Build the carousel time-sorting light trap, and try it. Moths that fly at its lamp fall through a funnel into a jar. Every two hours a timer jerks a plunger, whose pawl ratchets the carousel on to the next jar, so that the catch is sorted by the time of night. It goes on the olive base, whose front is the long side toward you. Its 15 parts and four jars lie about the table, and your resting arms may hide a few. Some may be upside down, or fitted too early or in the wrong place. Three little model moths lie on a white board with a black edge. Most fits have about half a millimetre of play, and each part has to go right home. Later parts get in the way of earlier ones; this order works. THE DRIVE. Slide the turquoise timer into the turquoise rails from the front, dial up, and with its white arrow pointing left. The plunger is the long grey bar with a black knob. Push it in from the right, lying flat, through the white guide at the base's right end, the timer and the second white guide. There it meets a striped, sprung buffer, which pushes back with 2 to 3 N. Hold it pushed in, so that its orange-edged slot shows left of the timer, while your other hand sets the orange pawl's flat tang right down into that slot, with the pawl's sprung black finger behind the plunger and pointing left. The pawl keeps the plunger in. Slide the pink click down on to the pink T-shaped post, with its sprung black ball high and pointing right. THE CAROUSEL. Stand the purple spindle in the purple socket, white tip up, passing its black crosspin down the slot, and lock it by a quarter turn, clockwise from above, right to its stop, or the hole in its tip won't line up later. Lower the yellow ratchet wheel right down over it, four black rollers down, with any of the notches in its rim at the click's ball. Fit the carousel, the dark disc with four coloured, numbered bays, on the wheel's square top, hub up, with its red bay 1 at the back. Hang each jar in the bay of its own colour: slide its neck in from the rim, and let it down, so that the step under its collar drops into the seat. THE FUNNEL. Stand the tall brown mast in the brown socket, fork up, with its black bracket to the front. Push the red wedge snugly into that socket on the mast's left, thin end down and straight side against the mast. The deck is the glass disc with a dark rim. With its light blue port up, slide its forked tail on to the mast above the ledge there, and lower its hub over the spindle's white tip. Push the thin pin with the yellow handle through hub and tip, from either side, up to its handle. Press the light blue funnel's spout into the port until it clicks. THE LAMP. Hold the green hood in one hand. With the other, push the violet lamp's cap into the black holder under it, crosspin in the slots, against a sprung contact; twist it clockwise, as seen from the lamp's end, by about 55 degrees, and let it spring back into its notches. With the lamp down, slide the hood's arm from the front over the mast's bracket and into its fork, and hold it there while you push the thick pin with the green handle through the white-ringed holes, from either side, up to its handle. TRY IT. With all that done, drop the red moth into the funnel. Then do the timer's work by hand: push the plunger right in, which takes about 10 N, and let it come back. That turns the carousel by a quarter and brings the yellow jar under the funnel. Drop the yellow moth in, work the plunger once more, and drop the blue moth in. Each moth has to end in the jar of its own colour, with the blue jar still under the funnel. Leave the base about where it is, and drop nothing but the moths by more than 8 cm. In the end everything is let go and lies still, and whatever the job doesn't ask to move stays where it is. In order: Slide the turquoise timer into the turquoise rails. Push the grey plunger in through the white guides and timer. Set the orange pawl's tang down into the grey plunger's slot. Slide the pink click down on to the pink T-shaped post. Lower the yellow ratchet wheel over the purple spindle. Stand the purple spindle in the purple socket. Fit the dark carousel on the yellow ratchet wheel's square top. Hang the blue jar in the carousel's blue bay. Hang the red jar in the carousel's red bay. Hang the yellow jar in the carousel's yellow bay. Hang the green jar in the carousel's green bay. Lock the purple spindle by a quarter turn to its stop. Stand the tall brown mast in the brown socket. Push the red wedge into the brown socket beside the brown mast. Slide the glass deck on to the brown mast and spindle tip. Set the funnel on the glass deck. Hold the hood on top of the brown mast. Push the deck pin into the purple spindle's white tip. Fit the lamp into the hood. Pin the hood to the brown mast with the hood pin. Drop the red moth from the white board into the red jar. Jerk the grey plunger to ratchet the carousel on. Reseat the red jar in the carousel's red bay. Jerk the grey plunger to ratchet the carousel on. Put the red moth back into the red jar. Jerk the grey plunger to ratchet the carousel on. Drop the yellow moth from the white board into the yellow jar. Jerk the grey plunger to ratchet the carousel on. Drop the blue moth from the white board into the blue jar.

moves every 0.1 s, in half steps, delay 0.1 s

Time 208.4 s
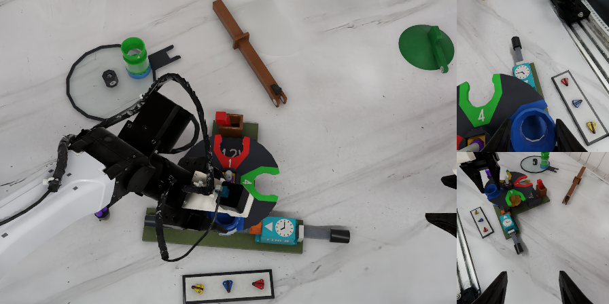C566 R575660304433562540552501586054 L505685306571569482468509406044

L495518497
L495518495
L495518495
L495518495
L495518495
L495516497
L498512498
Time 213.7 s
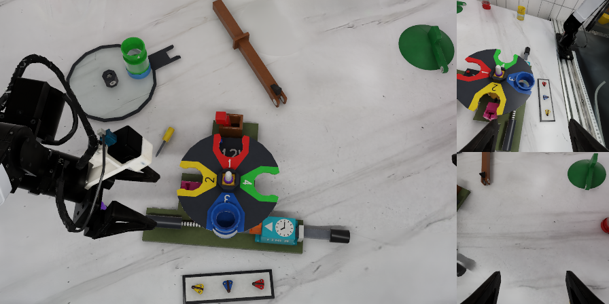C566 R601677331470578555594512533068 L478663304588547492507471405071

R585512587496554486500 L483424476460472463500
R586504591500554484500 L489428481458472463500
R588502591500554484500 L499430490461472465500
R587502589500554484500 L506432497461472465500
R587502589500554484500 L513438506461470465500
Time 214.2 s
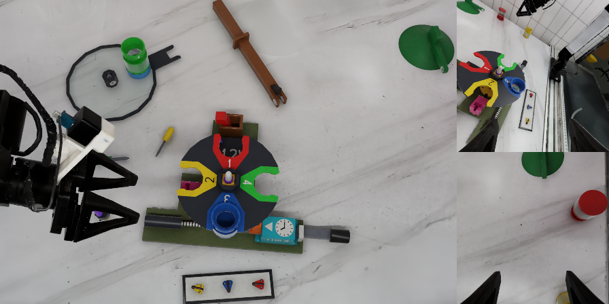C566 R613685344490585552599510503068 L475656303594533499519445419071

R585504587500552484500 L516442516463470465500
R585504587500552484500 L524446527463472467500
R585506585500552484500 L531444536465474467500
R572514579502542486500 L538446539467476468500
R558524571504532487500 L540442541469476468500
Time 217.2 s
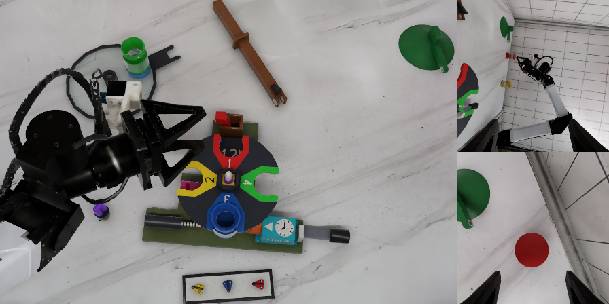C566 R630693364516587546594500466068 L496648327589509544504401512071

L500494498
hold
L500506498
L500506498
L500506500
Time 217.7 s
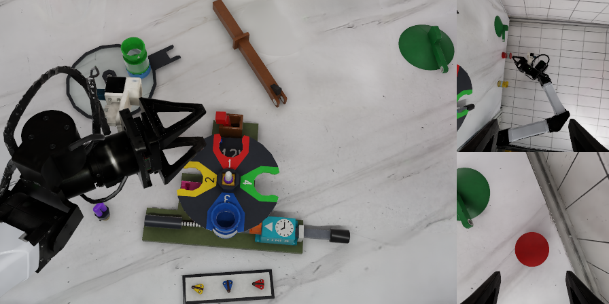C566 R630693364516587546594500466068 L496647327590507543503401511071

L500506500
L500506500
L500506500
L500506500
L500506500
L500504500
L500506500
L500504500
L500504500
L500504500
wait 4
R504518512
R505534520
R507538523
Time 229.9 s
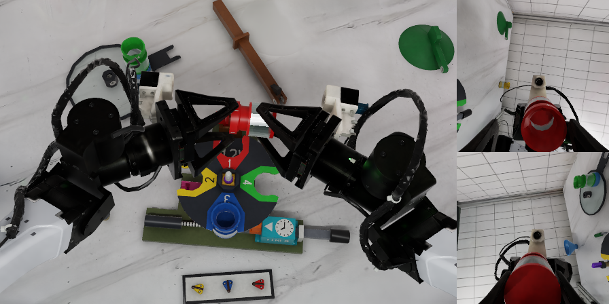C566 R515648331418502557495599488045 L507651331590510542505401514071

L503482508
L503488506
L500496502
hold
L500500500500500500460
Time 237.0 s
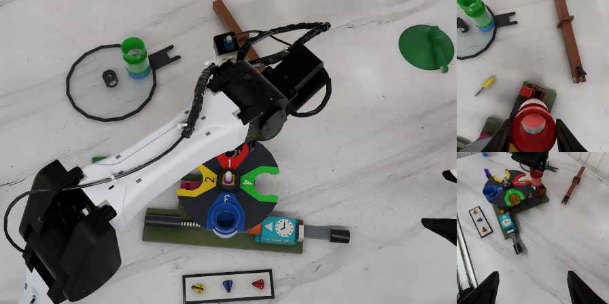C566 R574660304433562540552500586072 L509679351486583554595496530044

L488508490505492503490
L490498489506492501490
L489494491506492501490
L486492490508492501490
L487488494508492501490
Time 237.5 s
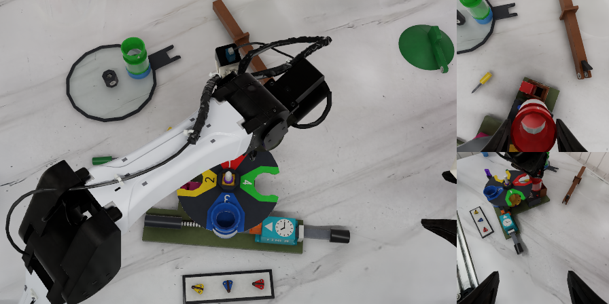C566 R574660304433562540552500586072 L509684348485584553595498531044

L488484498506494501490
L488480502506494499490
L486480502506494501490
L486482502506494501490
L486482500506494501490
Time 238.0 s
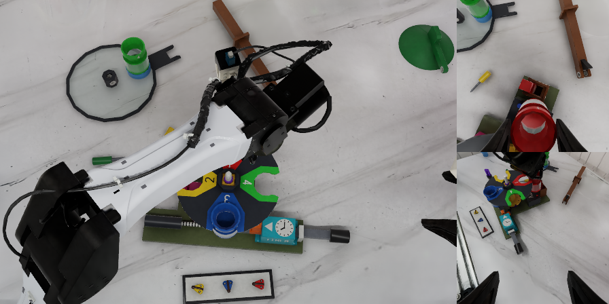C566 R575660304433562540552500586072 L509684348486583554595496531044

L486486500504494501490
L488492500502494502490
L492498499
L494502499
L498502498
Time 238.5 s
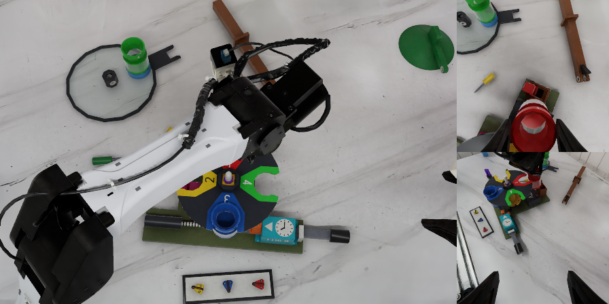C566 R575660304433562540552500585072 L508682348484582555594496533044

hold
hold
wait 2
L505500503
L502502502
L502504502
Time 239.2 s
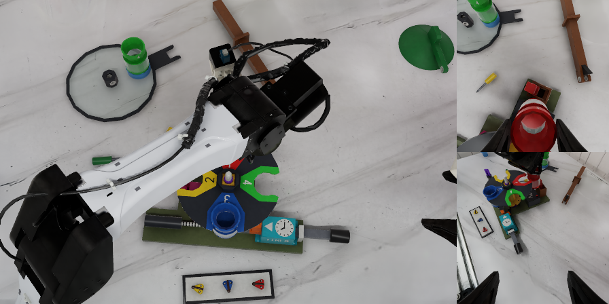C566 R575660304433562541552500585072 L508681348484582555594496534044

L502506500
L500506500
L500506500
L500506500
L500506500
L500506500
L500504500
L502504498
L501506494498500500490
L501506492496498499490
L501506492
L501506492
L503506492
L503506492
L503506492
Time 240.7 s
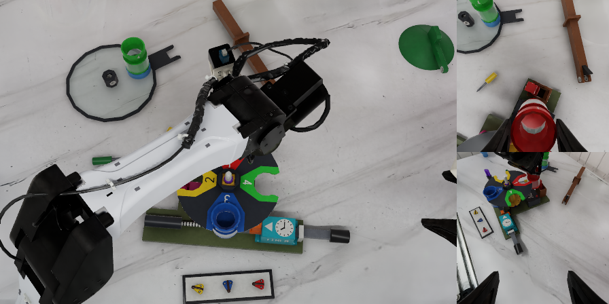C566 R575660304433562541552500585072 L508681348484582555594496535044

L503506490
L503506490
L503506490
L500506488
L500506488
L498506488
L499504490
L499500492
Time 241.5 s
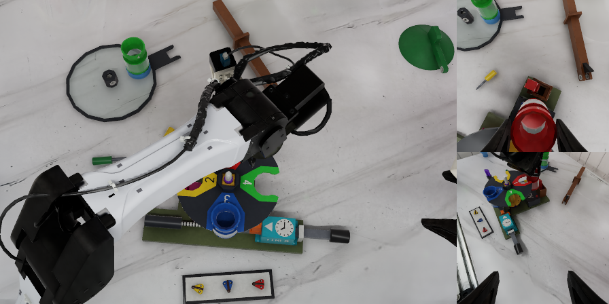C566 R575660304433562541552500585072 L508682346483582554594496535044

L499498492
L499496492
L499496492
L501492490
L500488486
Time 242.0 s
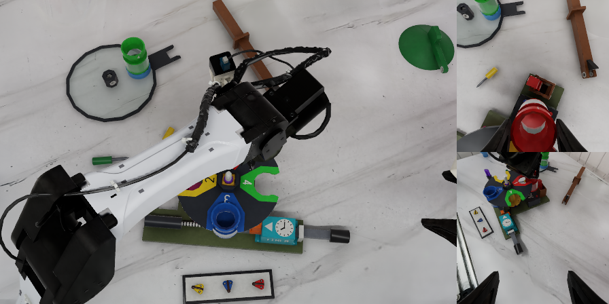C566 R575660304433562541552500585072 L508684345482583553594498535044

L500486486
L500484484
L499484482
L501484478
L500486472
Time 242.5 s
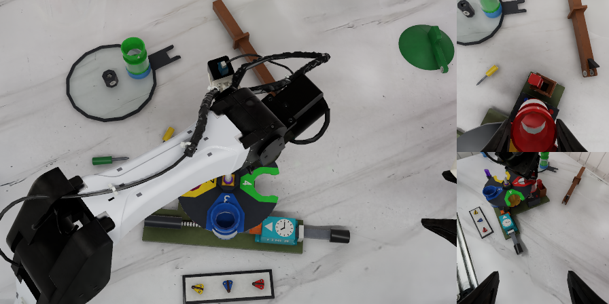C566 R575660304433562541552500585072 L507684344483582554593495536044

L501490467
L500500500500500500490
L500500500500500500490
hold
hold
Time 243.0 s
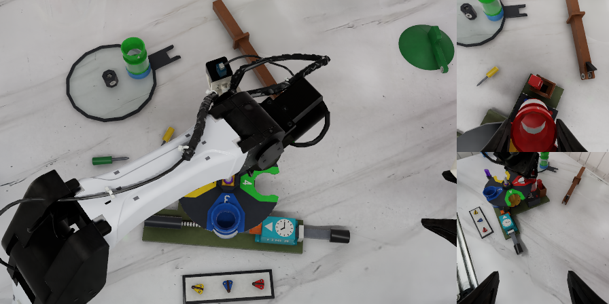C566 R575660304433562541552500585072 L507683344483581556593494537044

L502498502
L503494508496502499490
L505492505494504499490
L505490503494504497490
L503496504496504499490
L501500504
L499498506
L499496506
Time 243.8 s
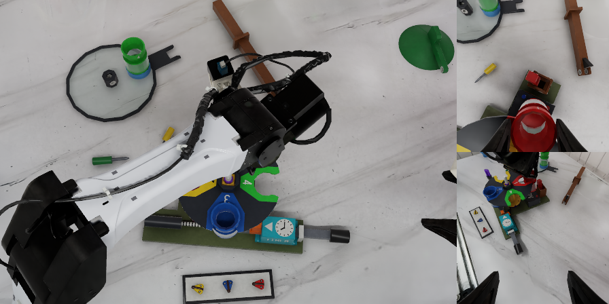C566 R575660304433562541552500585072 L509682343486583554593493536044

L499496506
L499496506
L499496504
L499496504
L499496504
L498496502
L498496502
L498496502
L498496500
L498496500
L497496494
L496498488
L497498482
L497498476
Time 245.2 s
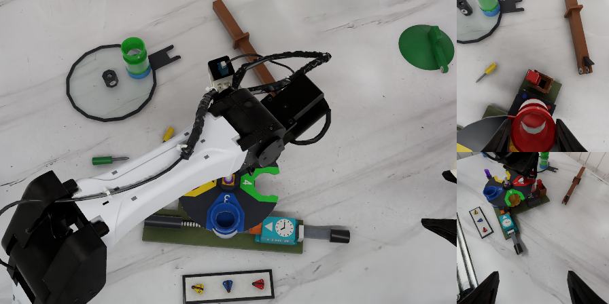C566 R575660304433562541552500585072 L508683343485583553594495535044

L499494478
L499494478
L501494476
L499496476
L501496480
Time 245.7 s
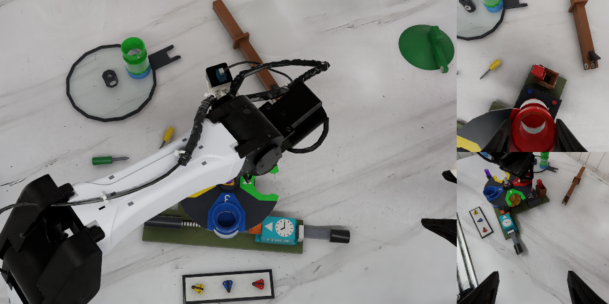C566 R575660304433562541552500585072 L507684339485584553594496534044

L501498482
L502502488
L501506490
L501504494
L501500494
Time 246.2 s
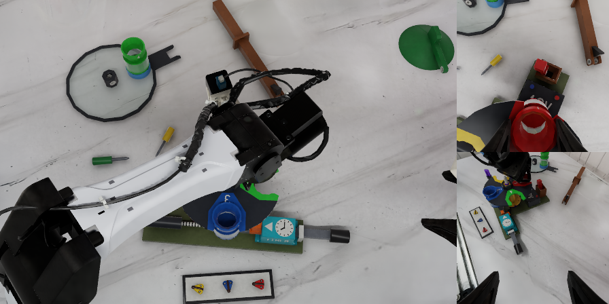C566 R575660304433562541552500585072 L507685338485584553594496534044

L503498494
L501498494
L501498494
L501498494
L501498496
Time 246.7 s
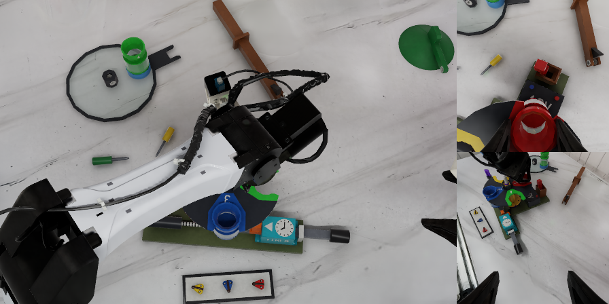C566 R575660304433562541552500585072 L507685338485583554593494535044

L501498496
hold
hold
hold
hold
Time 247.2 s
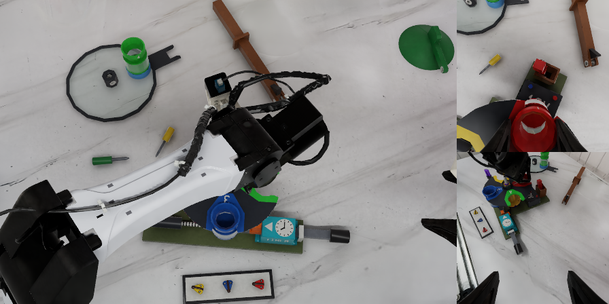C566 R575660304433562541552500585072 L507684338485583554593493536044

hold
L500500498498502500522
L500500500498502500522
L500500500498502502520
hold
hold
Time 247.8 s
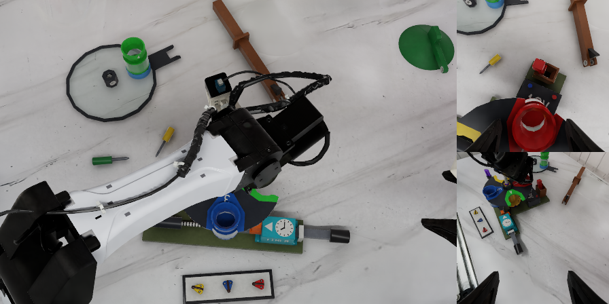C566 R575660304433562541552500585072 L507684337485583554593493535065

hold
L503502504
L503502504
L503502504
L503502504
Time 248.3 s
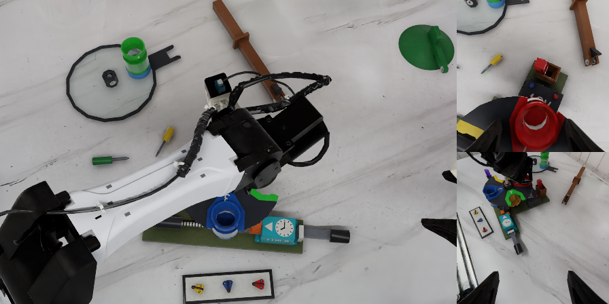C566 R575660304433562541552500585072 L507684337485583554594494535065

L504502501
L502504502
L502506500
L500508500
L500508500
L500506500
L500506500
L500506500
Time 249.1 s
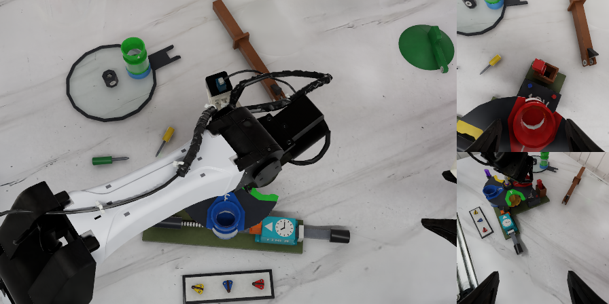C566 R575660304433562541552500585072 L508684337486583554594494535065

L500504500
hold
hold
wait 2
R527512504494516497500 L499472494502498498500
R551524507489530495500 L501442490
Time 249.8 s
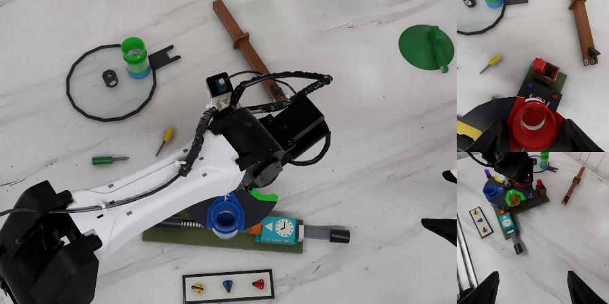C566 R575660304434562541553500585072 L508684337485583554594494535065

R574534510485542492500 L481440509502502498500
R582542509482544488500 L460448528500506500500
R584544508482544486500 L437474543498510502500
R588544510480546487500 L425478557498512502500
R590544509480546487500 L426480561500516500500
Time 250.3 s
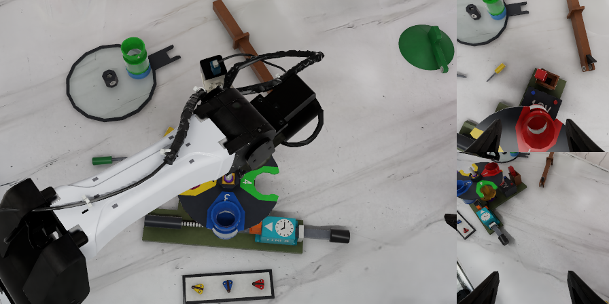C566 R589666306449568553575505566072 L501679343484584552594497533065

R592544511480548487500 L440480563502520498500
R594548511480550487500 L446480564503522495500
R597548513478550487500 L449480566505522495500
R599548512478552487500 L447480566505522495500
R603546514480552487500 L449478566505522495500
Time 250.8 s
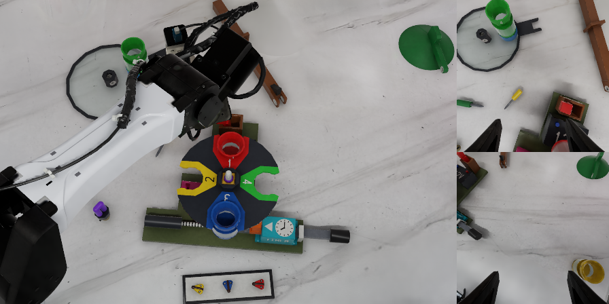C566 R603673308469577557591506541072 L487680355487586550597500525065

R603546512480554487500 L449476566505522495500
R605544512480554485500 L449478568507522495500
R607544513482554484500 L452480571507522495500
R609544513482556484500 L454480575507522495500
R592550519486546486500 L455484579507522495500
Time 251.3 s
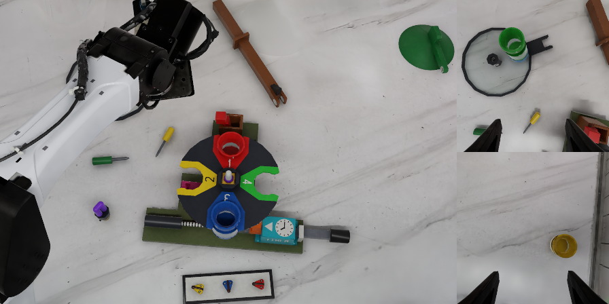C566 R618681309489584552599506512072 L474679367493587550599499515065

R570554526490534487500 L456492577506522497500
R550540523494522489500 L474496556506518497500
R535520519498512488500 L477494550506516497500
R529504516500508488500 L482492547506516497500
R522502511501504490500 L479488549508514497500
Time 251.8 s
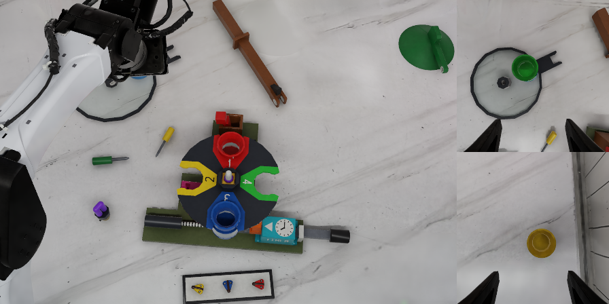C566 R625688312498587549600504498072 L467680376498587549600499506065

R518502510499504490500 L476492544506510497500
R515504508499502492500 L485500534506508497500
R513504506499502494500 L494504529506506497500
R508504503 L498506527506504497500
R504502501 L498504529506502497500
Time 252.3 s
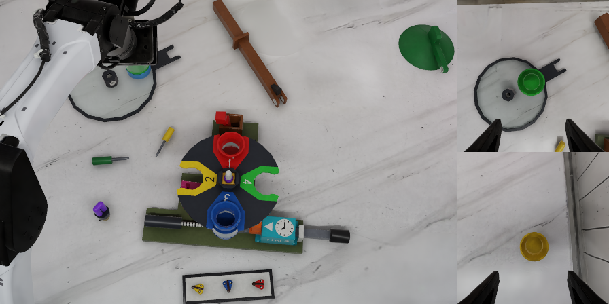C566 R627688313501587549600500496072 L464682380499588548600500502065

L497500533507502495500
L495498533509502495500
L492500529509502495500
L496496527510500497500
L497494525510500497500
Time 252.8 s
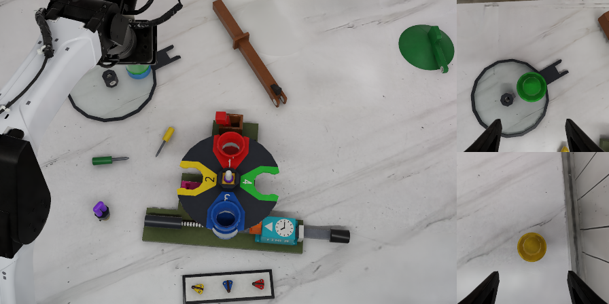C566 R627688313502587549600500496072 L463684383500588548600499501065

L499494520510500497500
L499490520510500497500
L499490520510500497500
L499490518508500497500
L498492516508500497500
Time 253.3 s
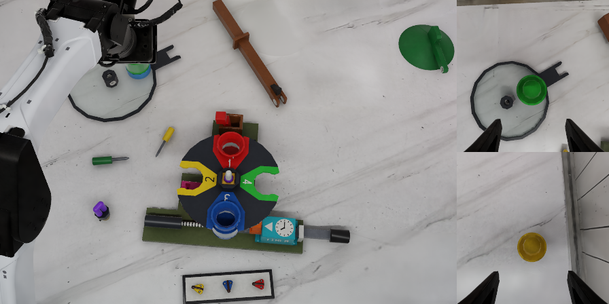C566 R627688313502587549600500496072 L463684384500587549600499501065

L498494512
L499496508
hold
hold
hold
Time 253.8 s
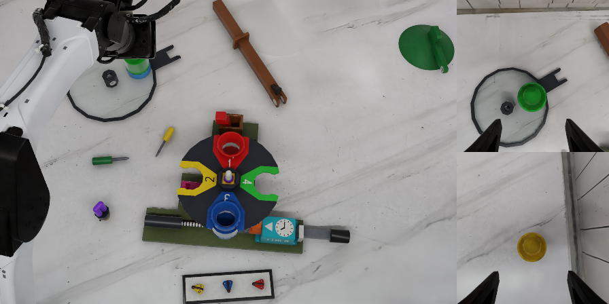C566 R627688313502587549600500496072 L463683386501586552600498501065

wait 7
R498518512500502500500 L499520506
R497532523500504500500 L496536515
R499538524 L497540519
R507538521502508498500 L497546519
R517530520503508494500 L497540519
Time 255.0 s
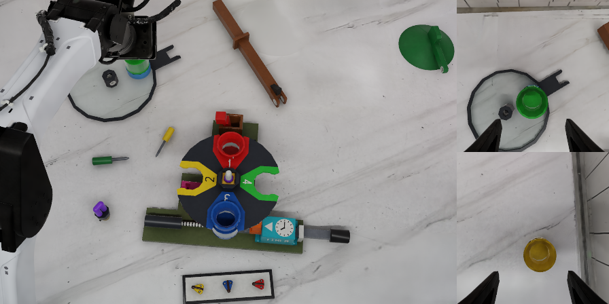C566 R625693316499588548600503497072 L462688388501586551600498501065

R517526520503508494500 L499530518
R516518514501506494500 L500520514
R514516510501506494500 L500516512
R513516508501506494500 L500514512
R511520509499504494500 L500516514
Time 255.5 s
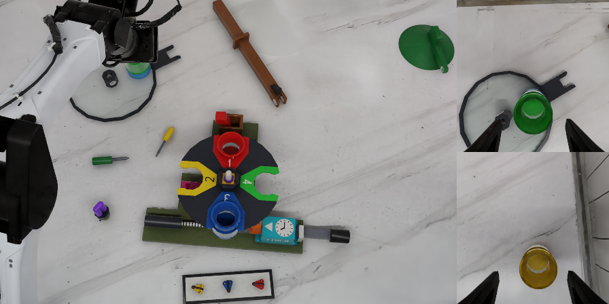C566 R625697319500587549600502495072 L463692390501586551600498501065

R511522509499504494500 L498518514
R511522509499504494500 L498520514
R511518505501504496500 L498512514
R510512503501504496500 L500504512
R510508501501504496500 L499498510
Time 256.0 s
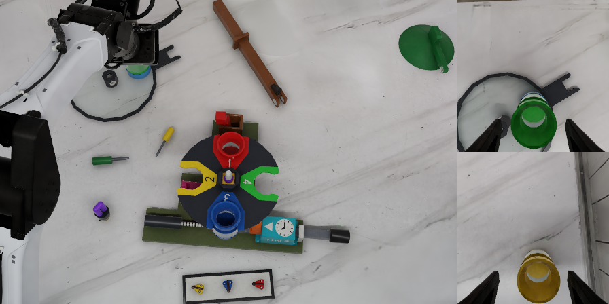C566 R626700320501587549600502496072 L462696391501587550600499501065

R510506501499504496500 L501494510
R508506499499504496500 L501494510
R508506499 L499494510
R508504499 L499494508
R506502499 L499496506
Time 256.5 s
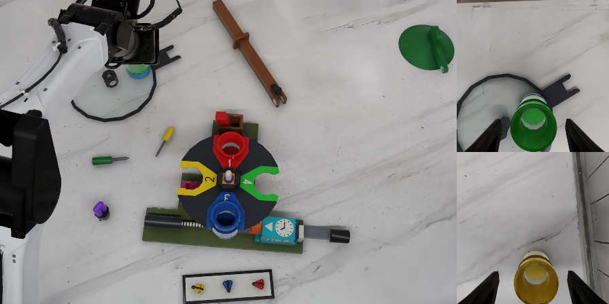C566 R626700320502587549600501494072 L462696391501586551600498501065

R504502499
hold
hold
hold
hold
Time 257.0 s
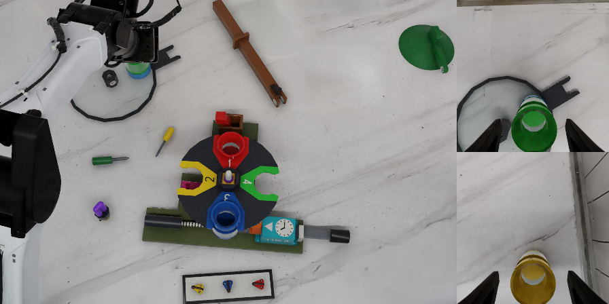C566 R627700320503587549600500494072 L462696392501586551600498501065

R498500500500500500460 L502500500498500500460
R498500500500500500460 L502500500498500500460
R500500500500500500460 L500500498498500500460
R500500500500500500460 L499502492496500503460
R500500500500500500460 L499502492498498502460
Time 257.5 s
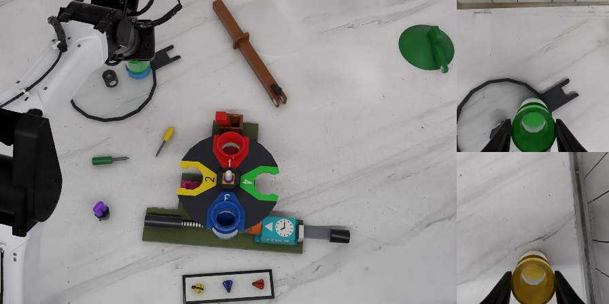C566 R627700320503587549600500493044 L462695393502586552600498501044

R500500500500500500460 L499500494498498502460
L499502494
L499502494
L499502494
L499502494
L499502494
L499502496
L497502496
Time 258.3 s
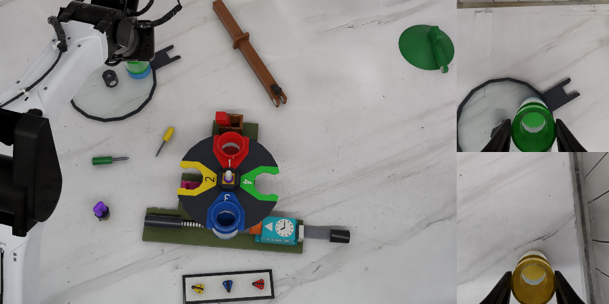C566 R627700320503587549600500493044 L462695393501586552600498501044

L497500496
L497500496
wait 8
R496460501 L499462496
R494422499 L499424494
R476410501 L495406477504508497490
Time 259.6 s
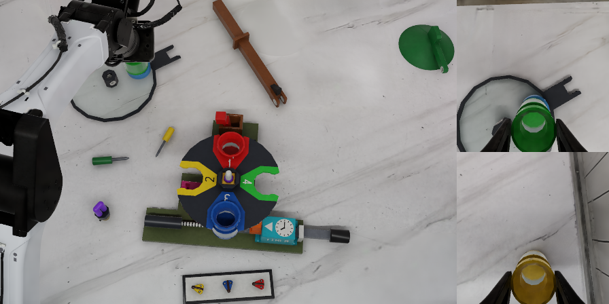C566 R626699320502588547600501493044 L461694390499588548600500502044

R464408503 L493398467513516494490
R445430500502498500490 L493402450517522492490
R442452492 L490400447521526489490
R449458495498500502490 L490402455525528488490
R453456497 L490408459526530486490
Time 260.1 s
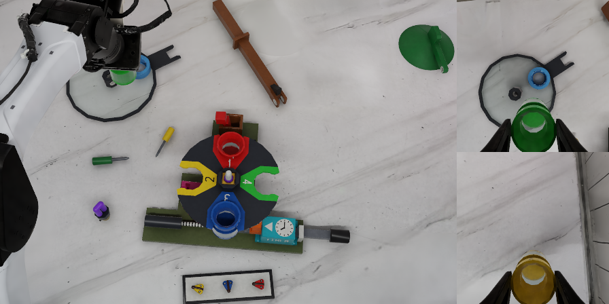C566 R617688321501587548600500497044 L458681376504588546600500493044

R469462498 L500426484527526488490
R469460498 L502426484527528488490
R468458501502502498490 L503424479529530488490
R460454502 L499420462528532486490
R472456502 L501422480528526486490
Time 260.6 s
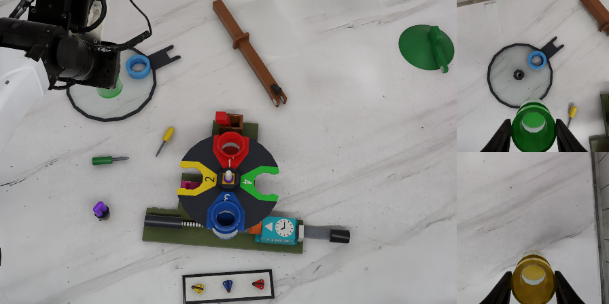C566 R608684320500588547600501499044 L454674364513587548598497479044

R468454502506504497490 L501418480530528486490
R460450502504504499490 L502424473527530488490
R458450504 L501436467523530489490
R452444503506502499490 L500432460525530488490
R446442502506504497490 L499436452525534488490
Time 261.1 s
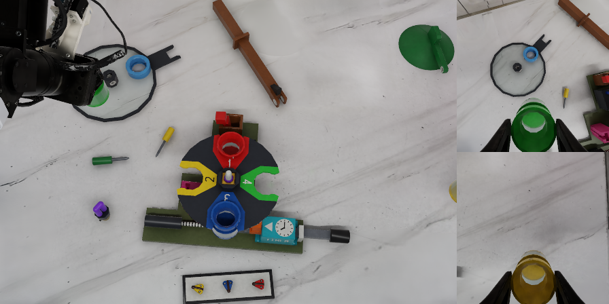C566 R599680321499588547600501501044 L451663354522582553594495467044

R433440499506502497490 L498446440523536489490
R433436499506504499490 L497448438524538486490
R437438499506508499490 L499458434524540486490
R437440499504510499490 L501464433524542486490
R437440499504510499490 L500474431525544488490
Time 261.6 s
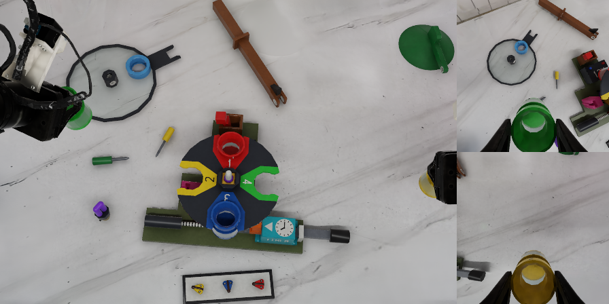C566 R582672321496588547600501507044 L446659338534578553588493453044

R439438500504510499490 L502478431527544488490
R442442502504510499490 L504484431526544486490
R442446502502510500490 L506484430526546486490
R441448500502510498490 L506484430526546486490
R442446502504510497490 L506486428528546486490
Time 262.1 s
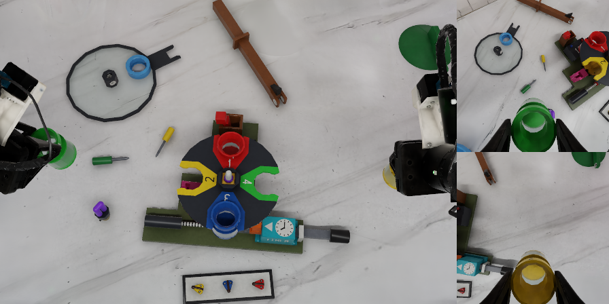C566 R566664322495588547600501509044 L441660322547573549578492438044

R440448502504510499490 L506488424528548486490
R442450504504510499490 L507488422528548486490
R440454504504510501490 L509486420528548486490
R438456505506510501490 L511488418528548486490
R436460505506510503490 L517484445526538486490
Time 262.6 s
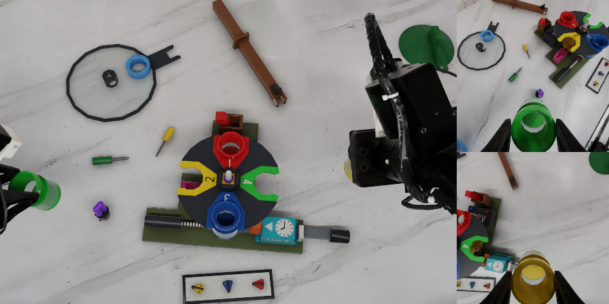C566 R549657322493588546599502511044 L436662306558569544564495423044

R434464505508508503490 L524482472522528487490
R434468507509508505490 L524480497520520487490
R433470509509508505490 L517480506518510487490
R431472512511508507490 L514482510516506488490
R427474512511506509490 L510482513514502488490
